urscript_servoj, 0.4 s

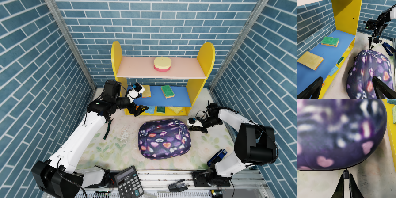R joints -9 97 61 -61 -37 -101, 272 -240 77, -1 62 -79, 100 0 -1, 9. L joints -18 78 78 -34 38 22, 326 84 314, 41 -79 -46, -88 -47 1, 93. Camera -57 61 798, 64 -1 -77, -1 -100 1
servoj([-0.1497, 1.6931, 1.0629, -1.0617, -0.6497, -1.7592]) # right
rq_move(229) # right
servoj([-0.3179, 1.3639, 1.3533, -0.5893, 0.6689, 0.3841]) # left
rq_move(1) # left

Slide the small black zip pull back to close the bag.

servoj([-0.1411, 1.7636, 1.1482, -1.0615, -0.6478, -1.7354]) # right
rq_move(241) # right
rq_move(0) # left
